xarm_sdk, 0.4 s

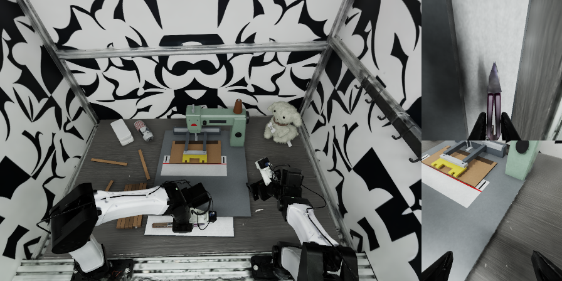R 295 -261 105, 71 39 -59, 48 -88 0, 89. L 145 21 49, 3 -6 -100, -100 2 -3, 15. Camera -132 -77 875, 64 0 -77, -2 -100 -2
right.set_servo_cartesian([294.9, -260.8, 105.4, -179.6, -54.2, 28.6])
right.set_gripper_position(843)
left.set_servo_cartesian([145.0, 21.4, 49.1, -178.4, -3.5, -91.3])
left.set_gripper_position(141)

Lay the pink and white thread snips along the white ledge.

right.set_servo_cartesian([295.0, -260.9, 105.7, -179.7, -54.3, 28.7])
right.set_gripper_position(850)
left.set_servo_cartesian([147.8, 14.4, 35.1, -179.5, -1.0, -92.6])
left.set_gripper_position(102)
